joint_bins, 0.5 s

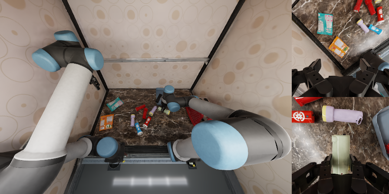R joints -172 -96 134 -128 -90 -54, 342 -123 123, -1 -1 -100, 88 -47 0, 34. L joints -188 -113 93 -70 -90 33, 319 396 468, 0 0 -100, -65 -76 0, 85. Camera -127 56 884, 64 -1 -77, -1 -100 0

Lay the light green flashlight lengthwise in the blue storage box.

128 130 125 129 128 132 0 128 128 128 128 128 128 255
